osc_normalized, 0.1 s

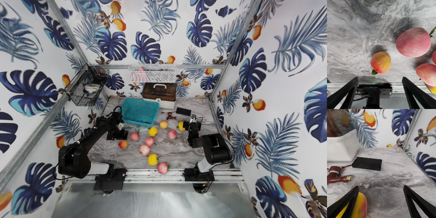R 387 -297 97, 93 -17 -33, -17 -99 4, 93. L 218 265 115, -1 1 -100, 0 -100 -1, 93. Camera -126 -63 895, 63 1 -78, 0 -100 0

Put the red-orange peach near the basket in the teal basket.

[0.000, 0.000, 0.000, 0.000, 0.000, 0.000, -1.00, 0.012, -0.003, -0.016, 0.000, -0.013, 0.002, -1.00]
